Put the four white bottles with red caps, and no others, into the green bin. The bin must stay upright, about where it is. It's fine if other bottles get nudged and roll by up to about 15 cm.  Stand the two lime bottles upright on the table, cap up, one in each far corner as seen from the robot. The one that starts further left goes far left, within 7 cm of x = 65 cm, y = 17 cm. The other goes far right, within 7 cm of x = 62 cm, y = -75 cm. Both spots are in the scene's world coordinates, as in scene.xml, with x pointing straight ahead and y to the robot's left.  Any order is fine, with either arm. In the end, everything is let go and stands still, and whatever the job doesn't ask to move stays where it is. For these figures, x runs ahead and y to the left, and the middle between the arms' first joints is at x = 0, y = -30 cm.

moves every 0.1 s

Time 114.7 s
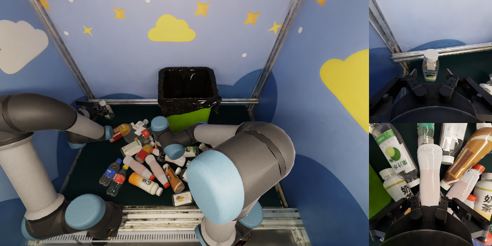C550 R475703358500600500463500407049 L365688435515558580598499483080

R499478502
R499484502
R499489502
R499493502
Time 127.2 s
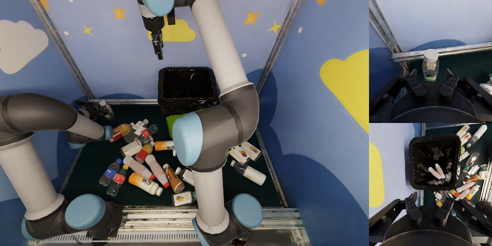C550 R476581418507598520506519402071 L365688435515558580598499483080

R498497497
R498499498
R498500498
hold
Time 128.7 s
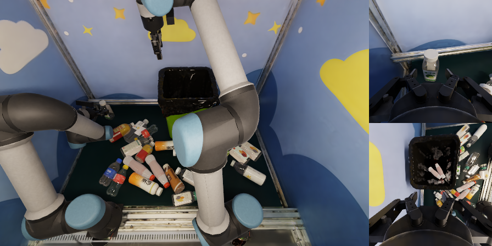C550 R476581417507598520506520402071 L365688435515558580598499483080

R487522499498506502500
R478537497497510503500
R469553494496515504500
R462569489495519504500
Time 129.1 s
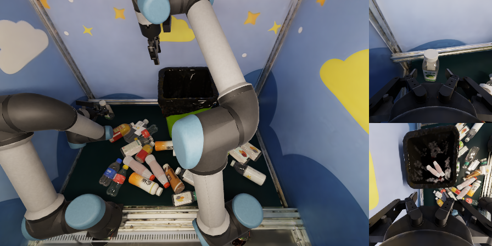C550 R471589417506598518498518402071 L365688435515558580598499483080

R456584482494522505500
R453599474493526505500
R452611464492528504500
R463588469494522503500
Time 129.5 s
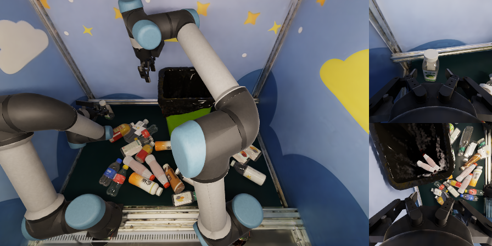C550 R461611412505599511478512403071 L365688435515558580598499483080

R465595460494524502500
R468601450493526502500
R470613438493529501500
R478591447494523501500
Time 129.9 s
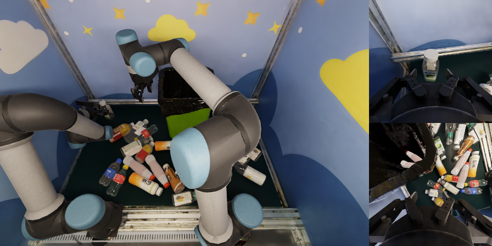C550 R453635401505600504458506409071 L365688435515558580598499483080

R482596438494524500500
R487598431494525499500
R492603421493527498500
R495581435494522498500
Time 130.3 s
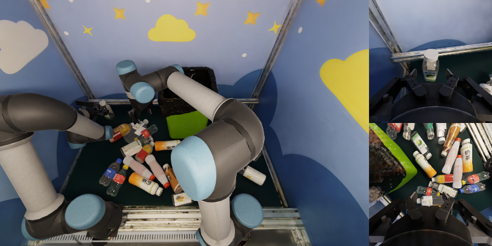C550 R449658386506600498440502420071 L365688435515558580598499483080

R500580432495522498500
R505575431495521498500
R508574429495520497500
R511568431496519497500
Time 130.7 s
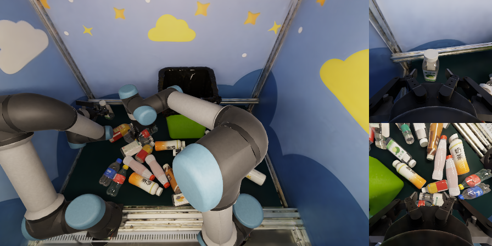C550 R450677370507599492427500432071 L365688435515558580598499483080

R511557440496516497500
R509542454497512498500
R506527470498508498500
R504515482499505499500
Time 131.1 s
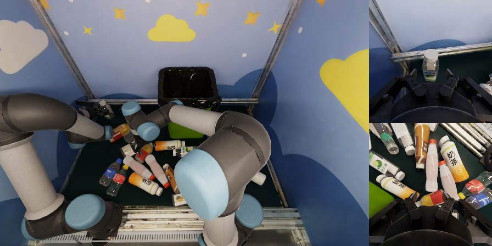C550 R452688358508599489420500440071 L365688435515558580598499483080

R502507491
R500503495
R500501497
hold
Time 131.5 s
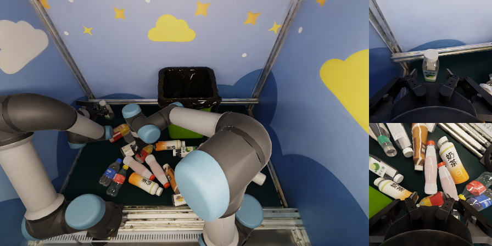C550 R453690356509599489419500441071 L365688435515558580598499483080

hold
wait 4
R500506500
R500512499
R501518498
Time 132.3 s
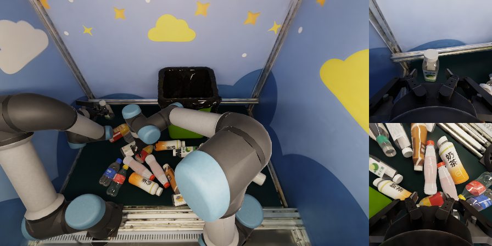C550 R453690356508599489419500442071 L365688435515558580598499483080

R501522498
R501524497
R502526497
R502526497
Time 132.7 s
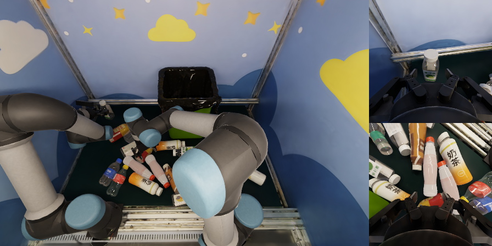C550 R453695355508599489419500442071 L365688435515558580598499483080

R502527497
R502527497
R502527497
R503527497
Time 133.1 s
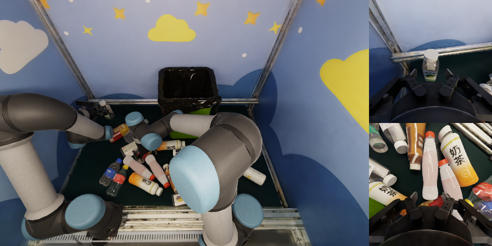C550 R453701355508599489419500442071 L365688435515558580598499483080

R503527497
R503526497
R502524497
R502521498
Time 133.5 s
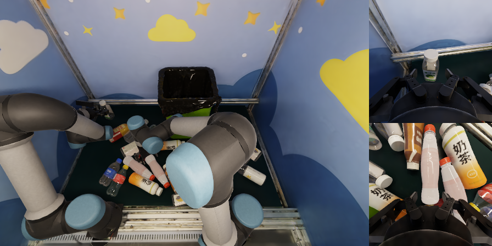C550 R454707354508599489419500442071 L365688435515558580598499483080

R502518498
R502515498500499500460
R501512498500499500460
R501510499500499500460
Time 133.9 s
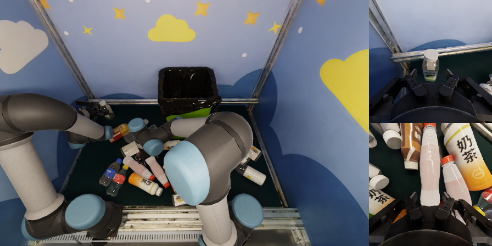C550 R454710354508599489419500441066 L365688435515558580598499483080

R501508499
R501505499499500499460
R501503499499500499460
R501500499499500499460
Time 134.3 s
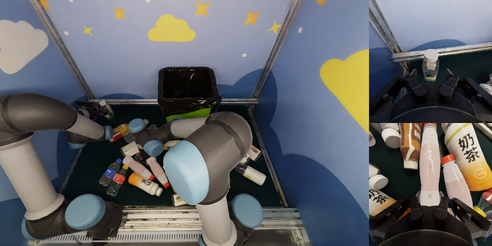C550 R454710354508599489419500441049 L365688435515558580598499483080

R501498499499500499460
R501492499
R501486499
R501481500
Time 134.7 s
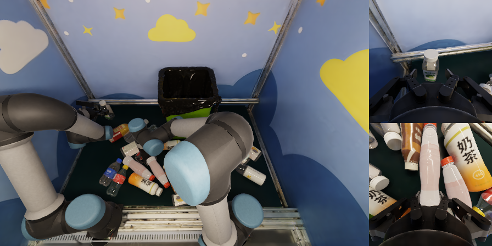C550 R454709353508599489419500441049 L365688435515558580598499483080

R500477501
R499475502
R499474502
R499474502
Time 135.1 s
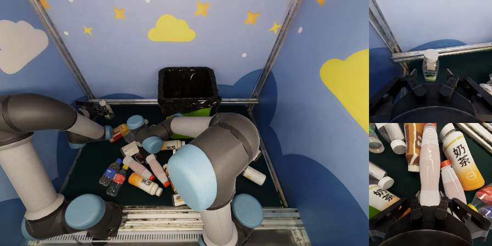C550 R454704353509599488419500441049 L365688435515558580598499483080

R499474502
R499480502
R499486502
R499491502
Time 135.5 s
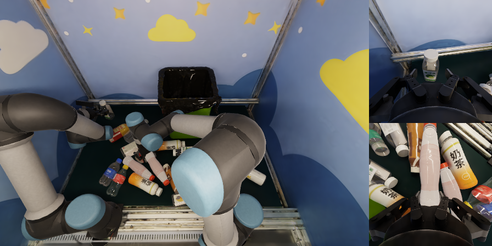C550 R454699353509599488419500441049 L365688435515558580598499483080

R499495502
R499497502
R499499502
hold
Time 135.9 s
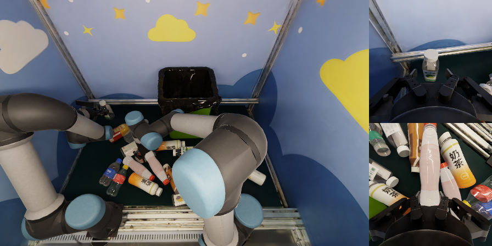C550 R454698353509599488419500441049 L365688435515558580598499483080

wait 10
R502495502500499500490
R505481510502494500490
R509460520504488500490
R515432533506481500490
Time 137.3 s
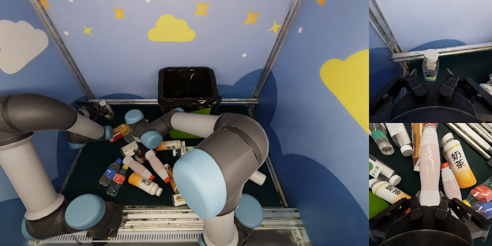C550 R455695355509599490422501438049 L365688435515558580598499483080

R523405542508474499490
R533382547510469497490
R529401537508475497490
R537389534509472496490
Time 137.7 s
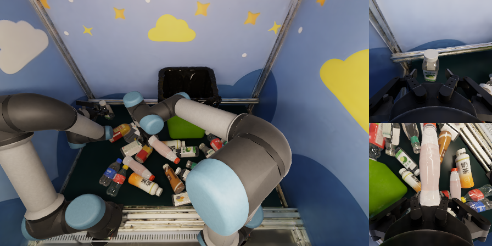C550 R461672365512599499438507422049 L365688435515558580598499483080

R545380529509470495490
R538403521507476495490
R545393516508474494490
R550391510507474493490
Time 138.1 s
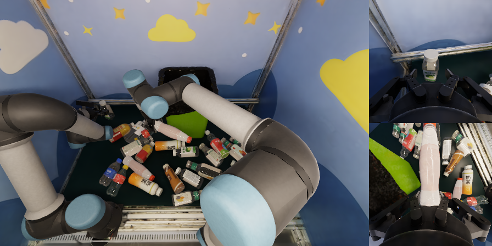C550 R471648371516598508457514411049 L365688435515558580598499483080

R553390505507474492490
R552398501506476492490
R542419498505482493490
R529445497503488495490
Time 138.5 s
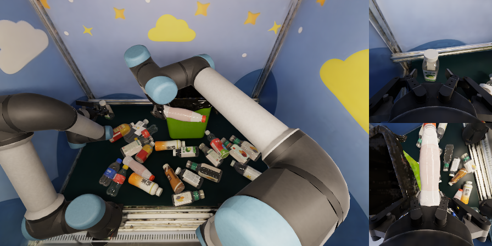C550 R482625372520597516476521405049 L365688435515558580598499483080

R518466497502493497490
R510480498501497499490
R505488499
R503492499
